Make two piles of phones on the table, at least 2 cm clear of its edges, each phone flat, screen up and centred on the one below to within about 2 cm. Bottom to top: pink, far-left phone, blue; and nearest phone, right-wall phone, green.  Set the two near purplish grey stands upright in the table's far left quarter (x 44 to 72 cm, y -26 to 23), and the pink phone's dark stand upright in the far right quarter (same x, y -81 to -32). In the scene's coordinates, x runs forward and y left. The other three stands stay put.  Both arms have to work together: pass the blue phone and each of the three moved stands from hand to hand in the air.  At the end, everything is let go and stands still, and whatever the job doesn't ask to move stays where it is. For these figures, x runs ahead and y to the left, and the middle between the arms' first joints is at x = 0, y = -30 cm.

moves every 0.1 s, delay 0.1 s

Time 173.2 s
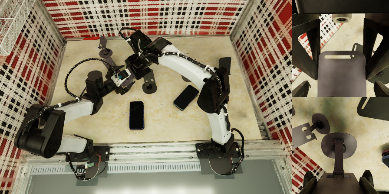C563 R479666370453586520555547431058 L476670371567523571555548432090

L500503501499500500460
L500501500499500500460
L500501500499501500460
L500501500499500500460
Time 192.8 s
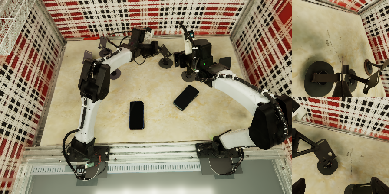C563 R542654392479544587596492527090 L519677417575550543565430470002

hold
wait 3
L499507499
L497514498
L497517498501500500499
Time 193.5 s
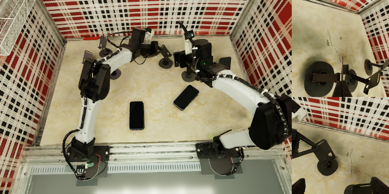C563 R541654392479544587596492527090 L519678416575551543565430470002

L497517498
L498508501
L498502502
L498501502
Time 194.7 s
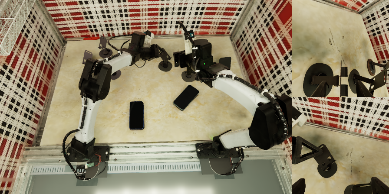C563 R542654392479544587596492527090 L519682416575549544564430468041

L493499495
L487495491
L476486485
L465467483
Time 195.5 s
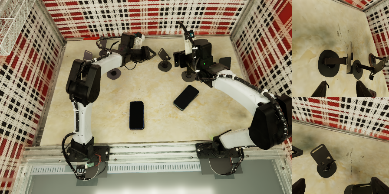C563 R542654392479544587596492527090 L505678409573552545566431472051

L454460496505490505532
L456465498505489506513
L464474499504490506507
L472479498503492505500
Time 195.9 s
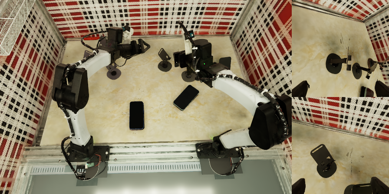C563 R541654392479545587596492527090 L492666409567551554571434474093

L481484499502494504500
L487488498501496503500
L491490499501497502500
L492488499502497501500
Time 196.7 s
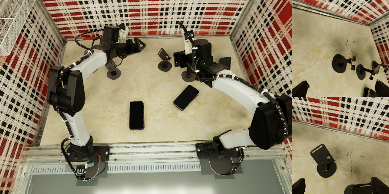C563 R541654392479545587596492527090 L487664408562553558574437477093

L497496500
hold
hold
hold
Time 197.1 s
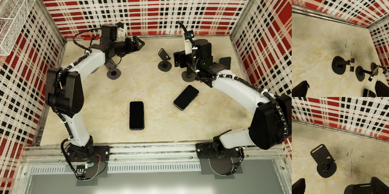C563 R541654392479545587596492527090 L486661408562552559575438476093

hold
hold
hold
hold
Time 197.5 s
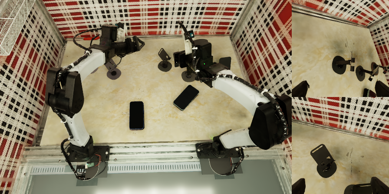C563 R541654392479545587596492527090 L486662408562552559575438477093

hold
hold
hold
hold
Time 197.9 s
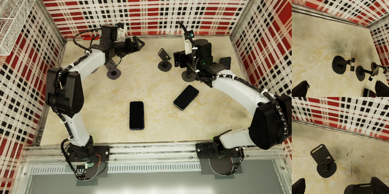C563 R541654392479545587596492527090 L486662408562552559575438477093

hold
hold
hold
hold
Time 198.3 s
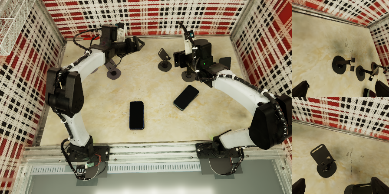C563 R541654392479545587596492527090 L486662408562552559575438477093

done
